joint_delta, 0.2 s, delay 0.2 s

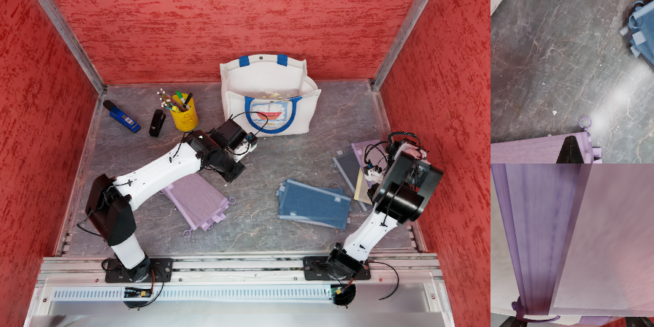R joints -34 109 66 -58 15 -56, 208 -504 14, -31 -14 -94, 40 -92 0, 79. L joints -47 100 87 -56 1 3, 276 8 147, 22 -26 -94, -76 -65 0, 0. Camera -142 -30 982, 47 0 -88, -1 -100 -1

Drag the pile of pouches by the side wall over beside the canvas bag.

R558581620457478550501
